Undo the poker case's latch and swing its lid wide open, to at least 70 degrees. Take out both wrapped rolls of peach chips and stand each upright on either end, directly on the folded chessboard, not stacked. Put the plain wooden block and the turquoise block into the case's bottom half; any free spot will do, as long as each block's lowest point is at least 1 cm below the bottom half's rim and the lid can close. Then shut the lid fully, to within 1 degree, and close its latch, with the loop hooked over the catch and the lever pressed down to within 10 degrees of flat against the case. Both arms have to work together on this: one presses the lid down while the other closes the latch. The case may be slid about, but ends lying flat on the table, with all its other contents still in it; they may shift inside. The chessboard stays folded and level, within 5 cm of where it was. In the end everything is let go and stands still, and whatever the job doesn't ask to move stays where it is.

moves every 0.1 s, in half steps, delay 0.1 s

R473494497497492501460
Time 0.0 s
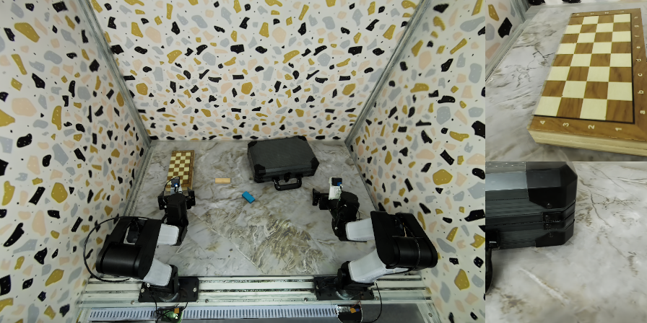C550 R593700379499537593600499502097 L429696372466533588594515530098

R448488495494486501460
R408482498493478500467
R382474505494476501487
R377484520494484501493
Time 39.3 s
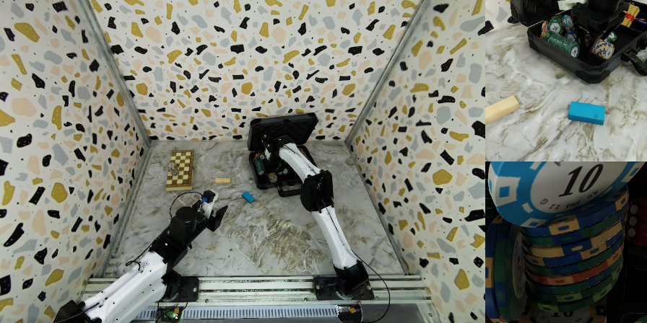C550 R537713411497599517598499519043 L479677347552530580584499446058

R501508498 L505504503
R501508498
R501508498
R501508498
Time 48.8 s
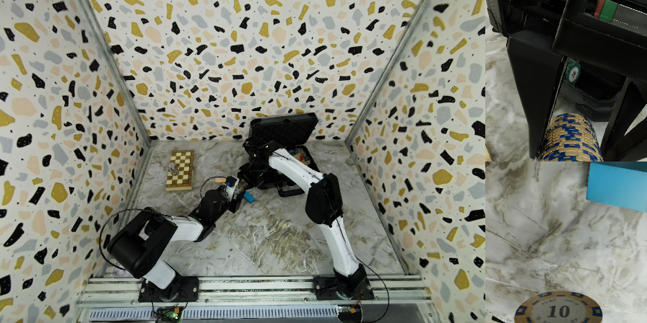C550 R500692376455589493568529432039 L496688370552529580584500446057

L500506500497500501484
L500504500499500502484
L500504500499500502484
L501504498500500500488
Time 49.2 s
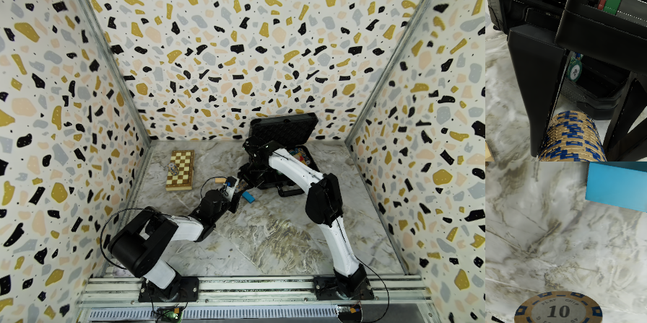C550 R500692376455589493568529432039 L496688370551529581584500446039

L501504498498502499492
L501502498498502499492
L501502498499502502492
hold
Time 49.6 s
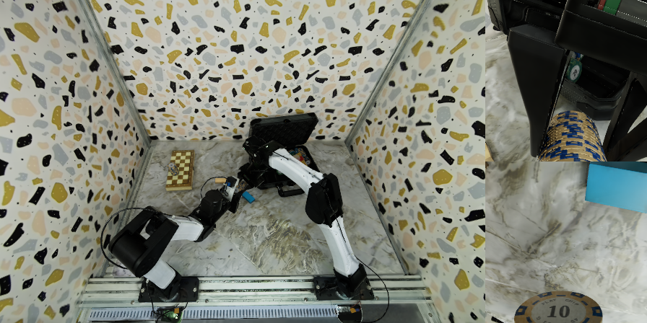C550 R500692376455589493568529432039 L496688370552529581584500446039

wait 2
R500500500502500501514
R500500500500500500507
hold
L501488503
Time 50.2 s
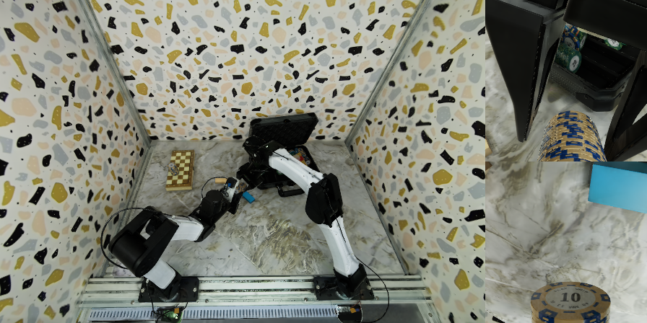C550 R500692377455589494568530433047 L496690369551533580584500446039

L502482504506500494490
L503482502506500494490
L503482502506500494490
R501500498500500500516 L502482504506500494490
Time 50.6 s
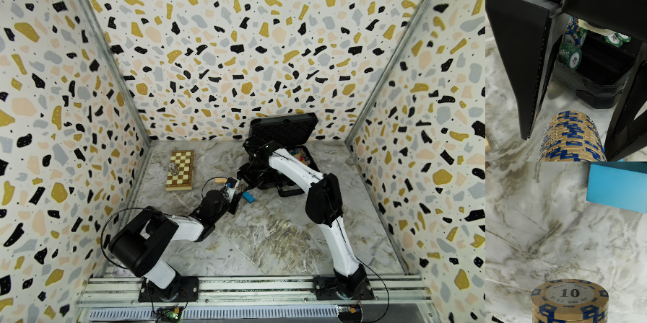C550 R500692377455589494568529433046 L496691369551533579584500446039

R501500498500500500516 L502484504506500494490
R501500498500500500509 L502484504505500496490
L501488503
L499492502
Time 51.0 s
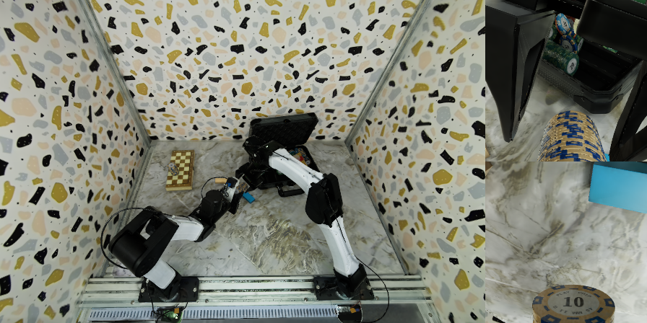C550 R500692377455589494568530433061 L496690369552531579584500445039

L499494502
R517484506 L499496502
R532468516 L499496502
R551452524505498496500 L491474492
R563448524512494493500 L483454482
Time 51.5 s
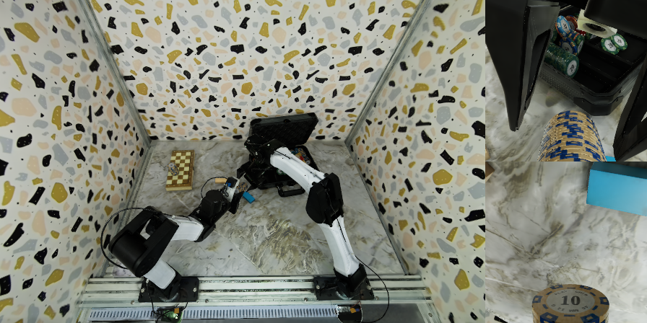C550 R502689379454589495567530432061 L496689369552531580584500445039

R577474502529484481500 L455442492488490504490
R587492483548476469500 L431450503473484509490
R596500474567470463493 L396476532447472516490
R593498493584466462493 L372498546426466521490
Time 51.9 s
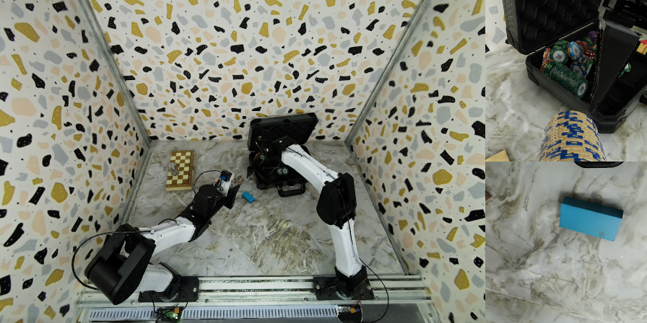C550 R515687377462592502573531439060 L490675370549529582586498450039

R586504511595462459487 L360524547413464524490
R583510523599462457491 L357542533404464523490
R587514535599462457495 L359570523399466523490
R590512544602464457500 L358586513396468521490
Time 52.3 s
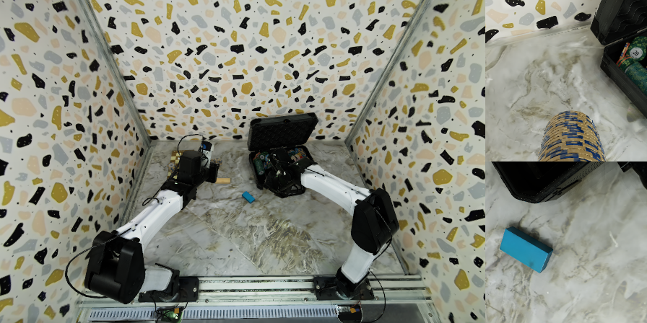C550 R532690370476592531588534466047 L469664386527553581596494472039

R596514555604464458500 L358594506397468519490
R597514563607464457500 L359588504404470516490
R601514575605466459500 L365584498409472515490
R599508583604466460500 L368580491412474514490
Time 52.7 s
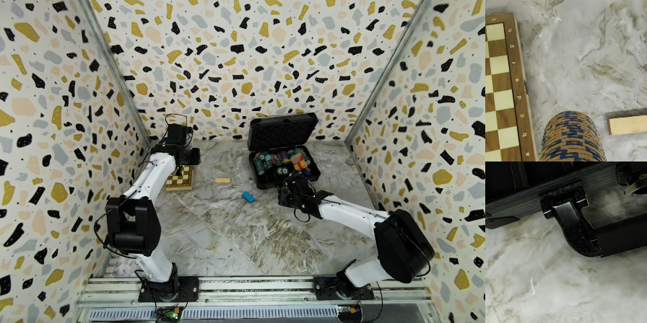C550 R549701368484578561597522497047 L446670399509581558600493495039

R572486580594470468500 L395570475423478512490
R546466573583472475500 L419562459433484511490
R512454558564478486500 L459550438445492507490
R492446545545484493500 L483536434456498505490
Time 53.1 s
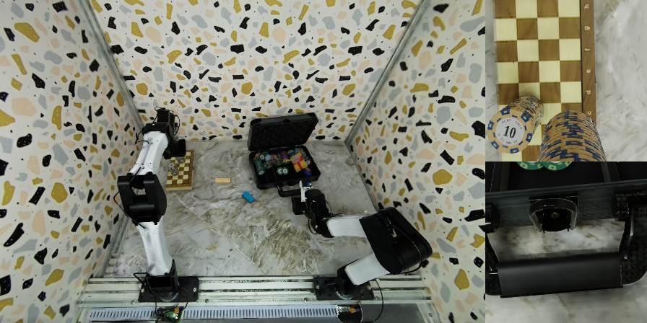C550 R564709374487557581599504513047 L429676407498592539600498510039

R484450532532488499500 L496530436466502502490
R489468521520494499500 L497526446470502502490
R494482513513496499500 L498526451473502501490
R496490509508498498500 L499524454476502501490
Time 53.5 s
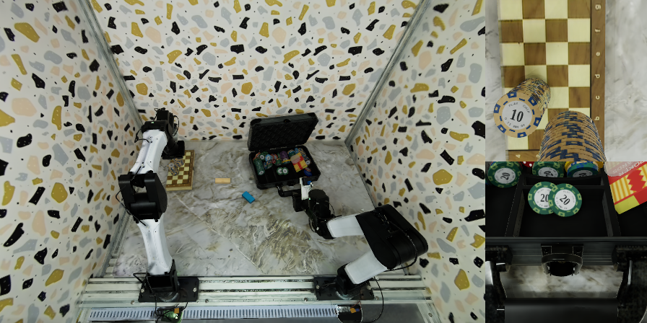C550 R563703378483545587598501519047 L428677404498595532599499510039

R497496505 L498524458477502502490
L500522464480502501490
L500518471483500501490
L500512478488500500490
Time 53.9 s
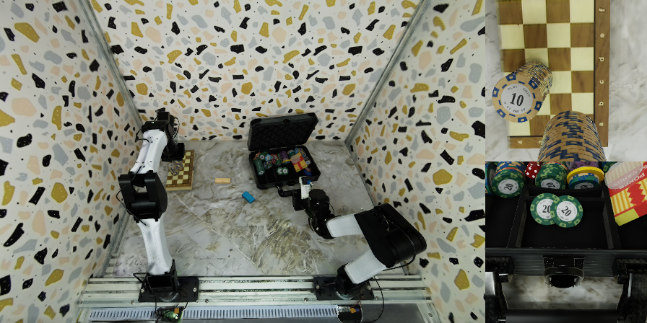C550 R563702379482543589598499520047 L428679401497596526600500509039

L500502488494500498490
L500498496
R500504500 L501496498
R501504498
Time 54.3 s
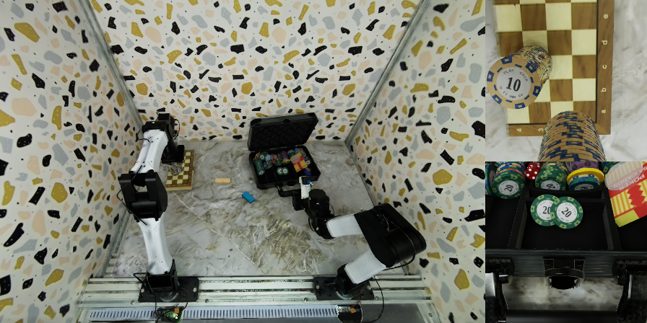C550 R563702379482542589598499520047 L428680399497598522600501509039

hold
hold
hold
L502518501
L501538503
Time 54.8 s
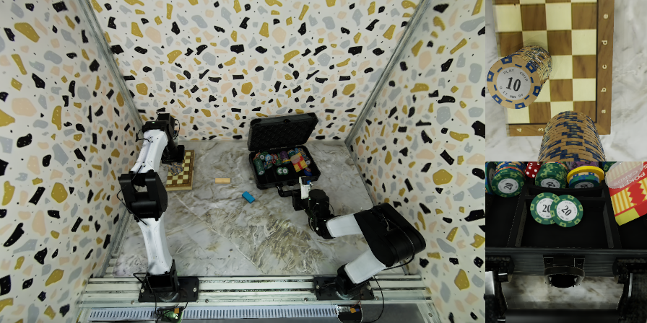C550 R563703379482543589598499520047 L428680399497598522600501509039

L501558503
L500562504
L500550512507500500490
L499538516511500502490
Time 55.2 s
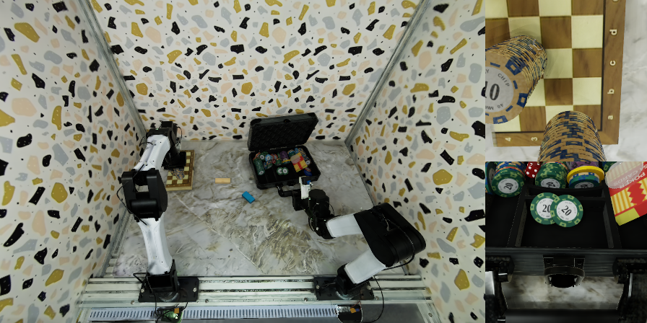C550 R563703379482543589598499520047 L428691398498598517600501509039

L499526516512500500490
L499520513511500502490
L499516509509500501490
L499514509509500501490
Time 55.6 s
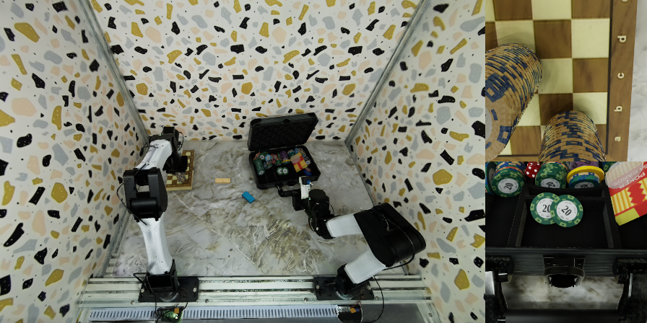C550 R563703379482543589598499520047 L428697399498598519600501509039

L498506506507500500490
L500502504506500502490
L500502504
L500502504
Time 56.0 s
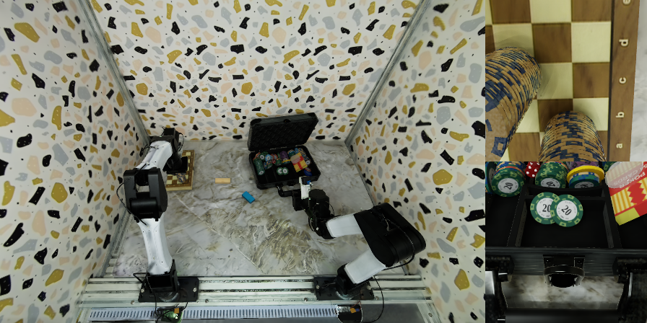C550 R563703379482543589598499520047 L428698399497598520600501509039

L500502504504500500514
L500502504504500500508
L500502504504500500505
L500500496
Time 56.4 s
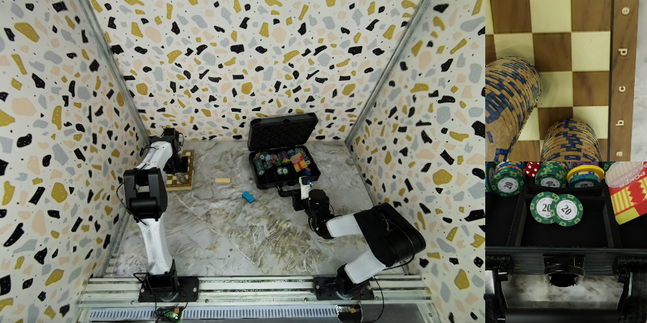C550 R563703379482543589598499520047 L428698400497597523600501509048

L501498491
L500494493
L500494493
L502496494498500499511
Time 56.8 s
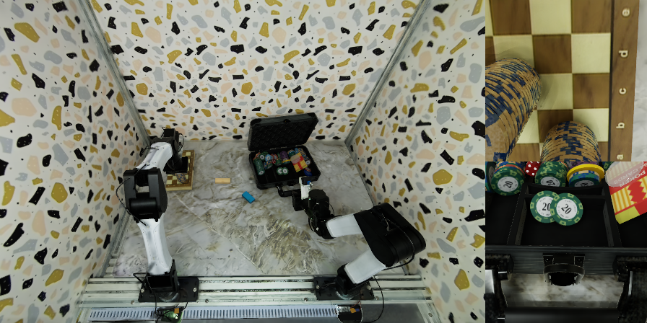C550 R563703379482543588598499520047 L428698400497597523600501509048

L500500493497500501511
L502504494496500500507
L502504494
L500502496
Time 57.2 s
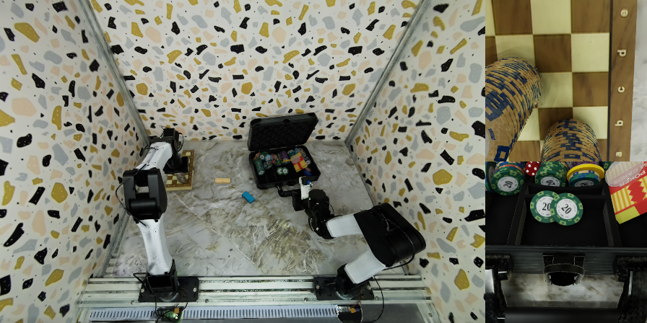C550 R563703379482543588598499520047 L428698400497597523600501509058

hold
L500474500
L499446502
L507416504503506499500
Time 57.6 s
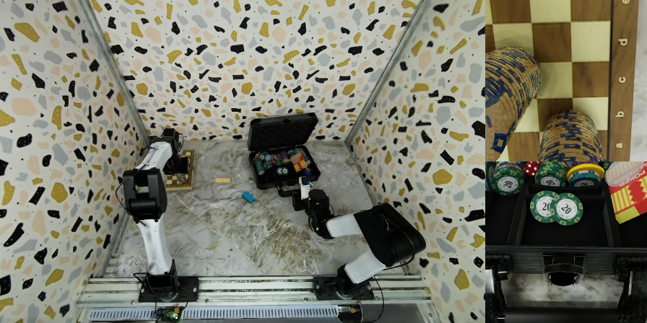C550 R563703379482543588598499520047 L428697399497598521600501509058

L515404503504512498500
L543426497504538493500
L566450493505562492500
L590476494508584488500
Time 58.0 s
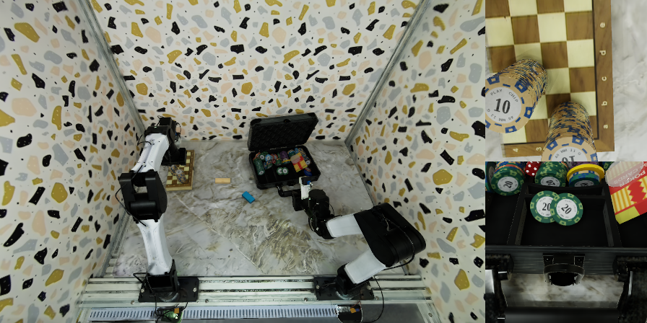C550 R563703379482543588598499520047 L429684400499597525600501501058

L602484501513596484500
L600498508515602484500
L597508508516604482500
L592528509518604480500
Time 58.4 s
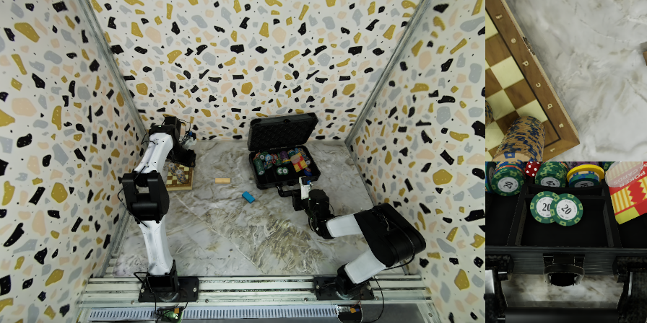C550 R563703379482543588598499520047 L441682400516595525591496459058

L591546511516606479500
L589568513514606478493
L587582513513608480493
L584580509514606478489
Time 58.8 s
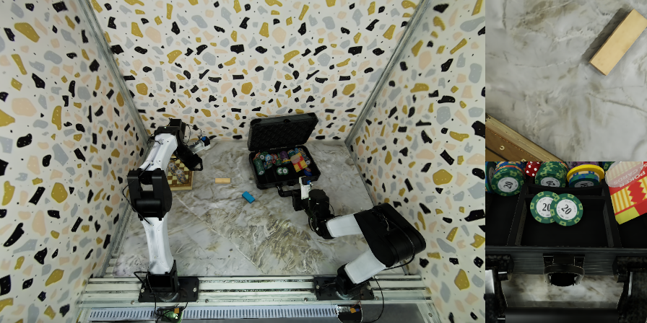C550 R563703379482543588598499520047 L452687401534592519560495420054

L583572504514604478493
L570558498511586479500
L559546493508570481500
L542532487503544485500
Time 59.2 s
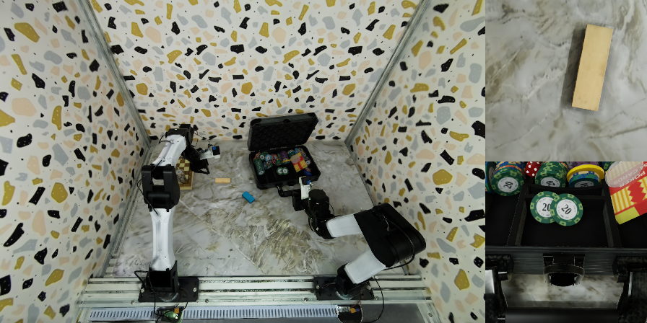C550 R563703379482543588598499520047 L461697404545589508518499402046

L529522488499526487500
L522518488496514488500
L520518491493508488500
L520518491492506490500
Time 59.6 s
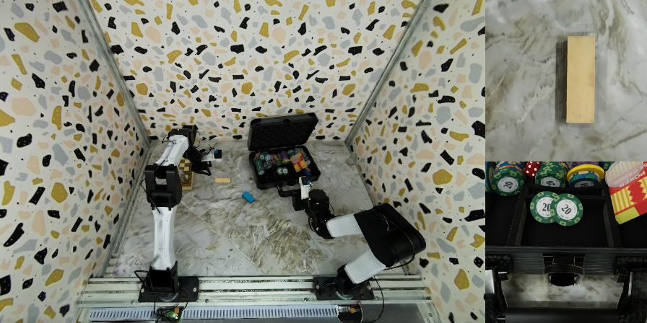C550 R563703379482543588598499520047 L463698403547588504504503400046

L517518492490504489500
L516518494491502492500
L512514496494502494500
L507506497
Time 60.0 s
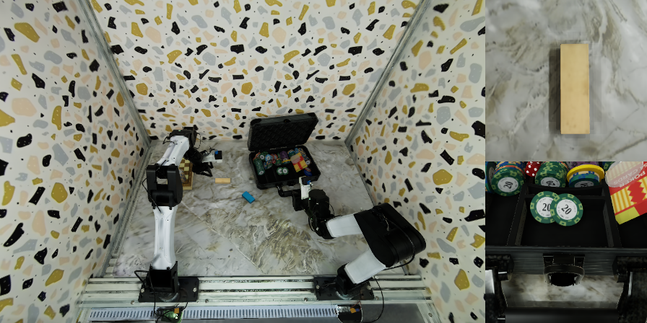C550 R563703379482543588598499520047 L464700403551586501502500400046

hold
hold
hold
hold
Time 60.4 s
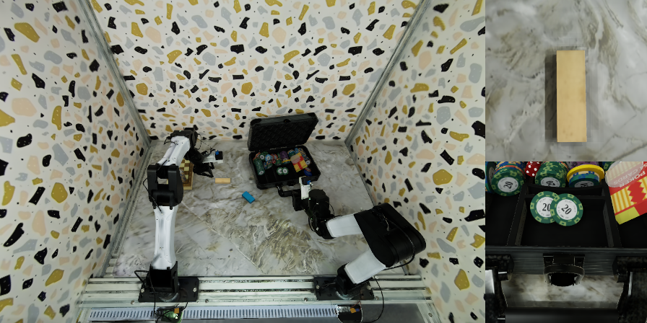C550 R563703379482543588598499520047 L465700402552586500502499400046

L516522498
L534546496
L548564496500502500500
L552564500
L542548513507498500500
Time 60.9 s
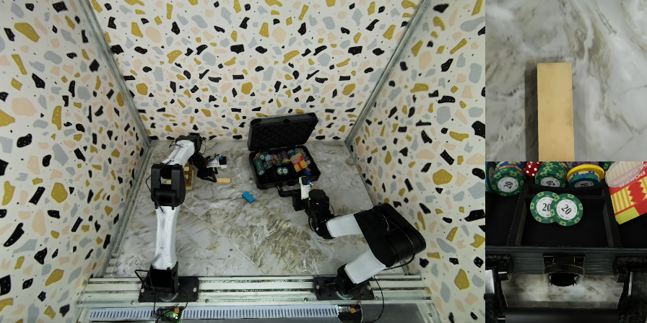C550 R563703379482543588598499520047 L470708400552586496499496400046

L530548512506496502500
L522546514504494500500
L520548510
L512540508
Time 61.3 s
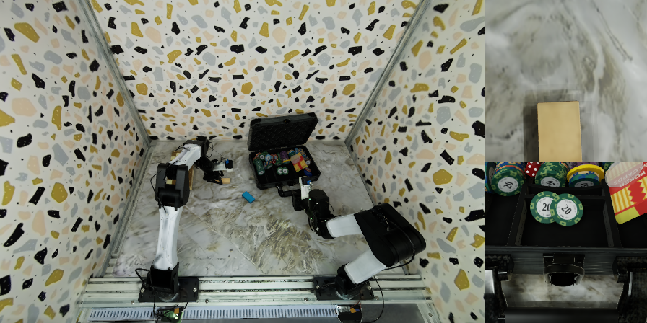C550 R563703379482543588598499520047 L476713401552585498498499400046

L507528504
L500518504
L498514503
L497514501
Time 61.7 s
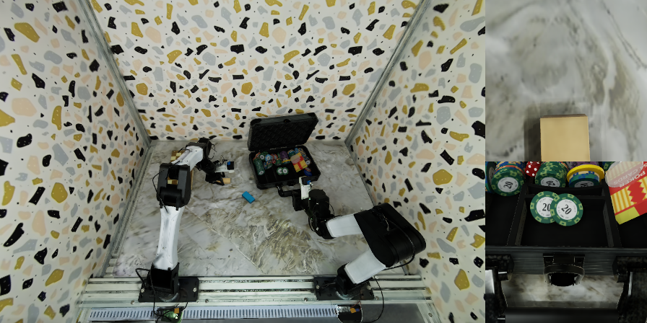C550 R563703379482543588598499520047 L478716401552585499499499400046

L498514499
L497512498499498502493
L497508501499498502493
L497504501501500503486
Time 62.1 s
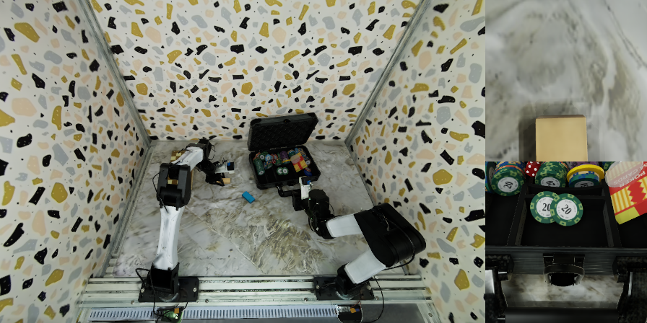C550 R563703379482543588598499520047 L478717401552585498500498400041

L497502501501500503486
L497502501501500503486
L497502501499500502486
L498502499499500502490
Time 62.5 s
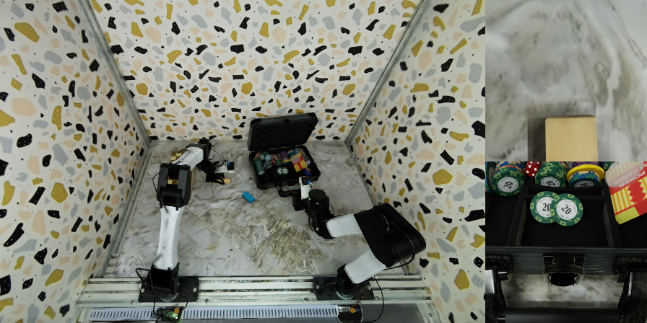C550 R563703379482543588598499520047 L478717401552585499500499400024

L497502501499500502491
L497502501501500503493
L497502501499500502493
L493474500
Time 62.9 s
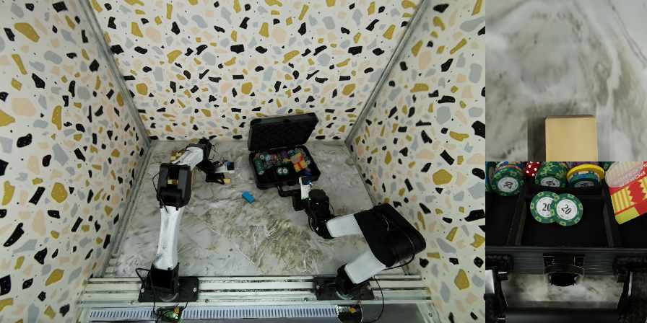C550 R563703379482543588598499520047 L478717401552585499500499400023

L488444500
L493410500500492500490
L499382502502486497490
L531380501502460489490
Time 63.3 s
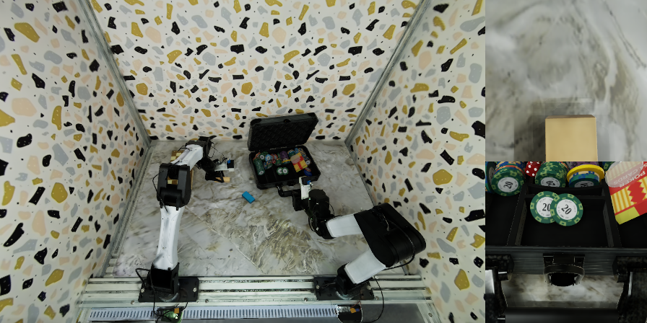C550 R563703379482543588598499520047 L477713401551586498502497400023

L557372508506436483490
L584380514511418479490
L604398527515406477490
L610418543517398473490
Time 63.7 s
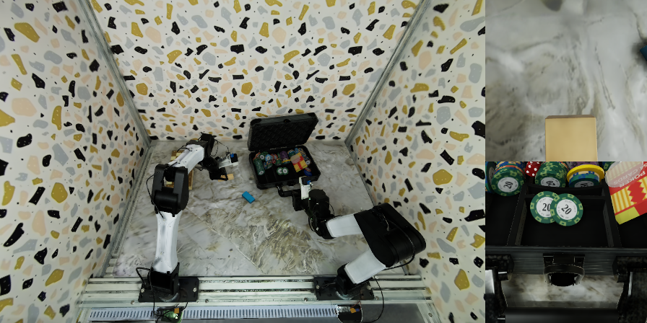C550 R563703379482543588598499520047 L484703397551585509529492405023

L606426554518392471490
L605426563520388470490
L605418566522384469490
L612418563525382469490
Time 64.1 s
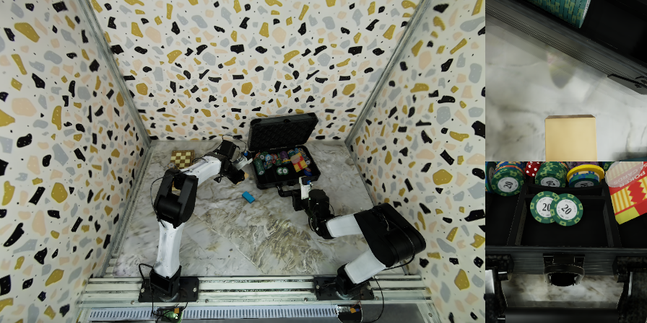C550 R563703379482543588598499520047 L503703397544584532568491428023

L615424558525382469490
L617438559523382468490
L616458563522384466490
L581474552517400473490
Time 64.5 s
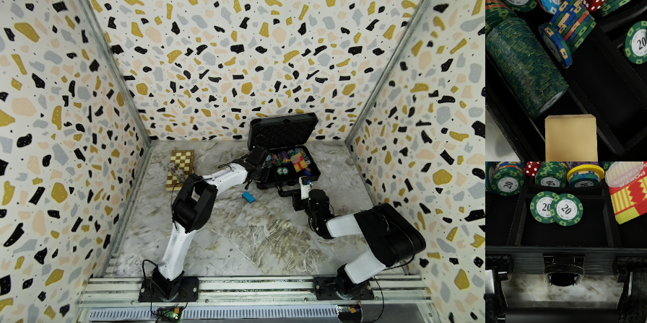C550 R563703379482543588598499520047 L526698400530577556594488468023

L543482537510416480490
L501478524508440488490
L476470525507460493490
L471470519508474495490
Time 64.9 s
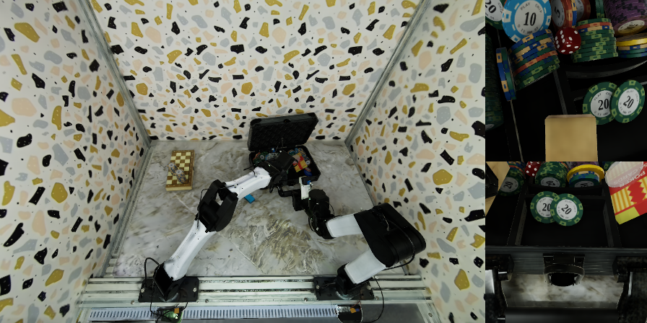C550 R563703379482543588598499520047 L539700403515574566598480500023

L479470517509484497490
L487468520509490497490
L490466520511492498490
L492468519509494497490
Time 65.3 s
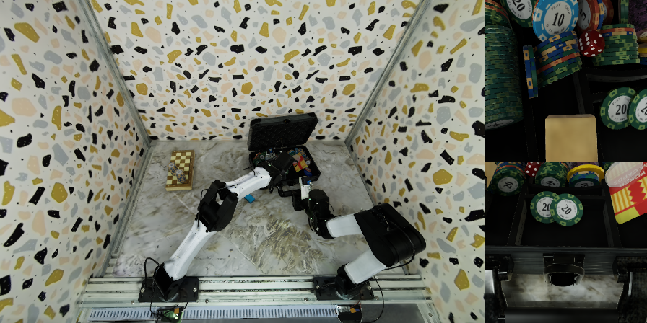C550 R563703379482543588598499520047 L537700403510574567598481506023

L495472516508496495490
L498478511505498496490
L501480506
L505482503
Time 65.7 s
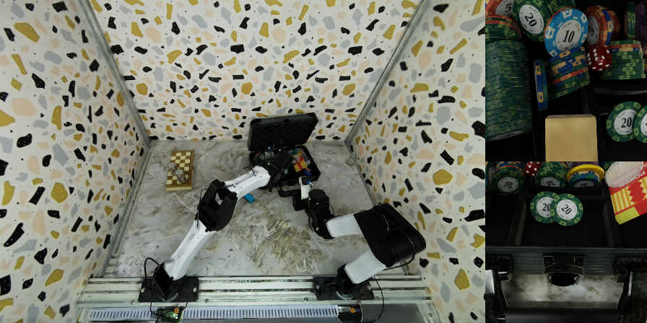C550 R563703379482543588598499520047 L536698405508572568598481509023

L506484502
L506486502
L506486499
L506488499
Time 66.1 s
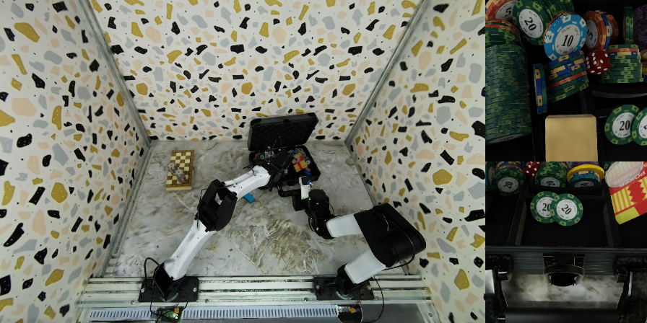C550 R563703379482543588598499520047 L536698405509572569598480509023

L504490498
L503490499
L504490498
L504490498
L503492499
L502494497
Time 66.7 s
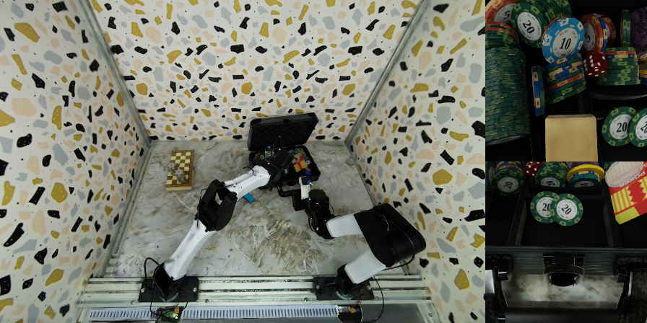C550 R563703379482543588598499520047 L536697406509571569598479508023

L502496497
hold
L501506498
L501508498
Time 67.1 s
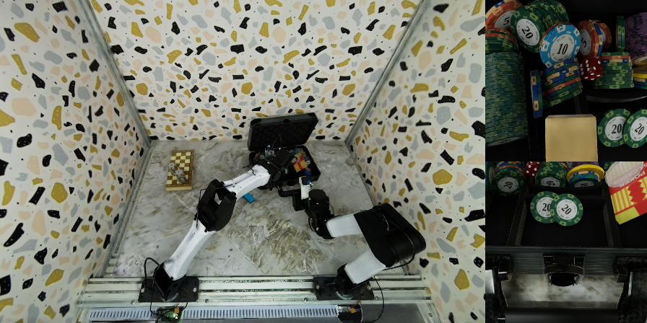C550 R563703379482543588598499520047 L536695406510571570597479508023

L501506498
L501508498
L501506498
L498506499
L498506499
L502530508493500500490
L506552516488500500490
L506570520484500499490
L495604518480500506490
